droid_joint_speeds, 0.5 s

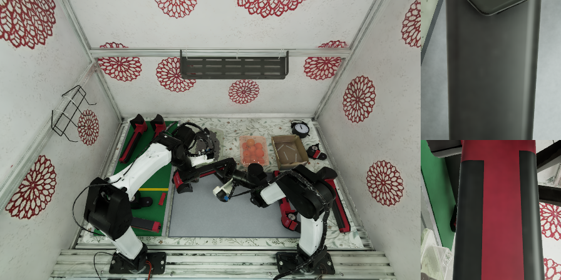R joints 34 113 37 71 -31 -92, 328 24 136, 41 91 -4, -1 5 100, 36. L joints -27 96 81 -62 13 40, 296 110 150, 10 -29 -95, -94 -35 1, 64. Camera -133 32 892, 63 1 -77, 0 -100 -1

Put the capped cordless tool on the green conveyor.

[0.00, 0.00, 0.00, 0.00, 0.00, 0.00, 1.00, -0.01, 0.01, -0.04, 0.05, 0.00, -0.01, 0.31]
